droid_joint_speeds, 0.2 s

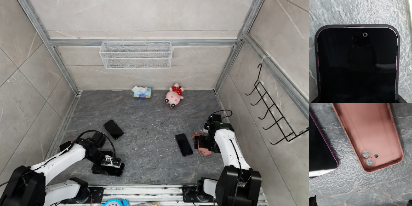R joints -10 73 52 -66 -1 -1, 207 -341 99, 7 1 -100, -17 -99 -2, 91. L joints -21 70 32 -53 22 79, 129 191 31, -14 -34 -93, -98 18 8, 74. Camera -117 -57 888, 64 -1 -77, -1 -100 0

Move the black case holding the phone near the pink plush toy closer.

[0.00, 0.00, 0.00, 0.00, 0.00, 0.00, 0.00, 0.02, 0.04, -0.05, 0.07, 0.01, 0.02, 0.40]
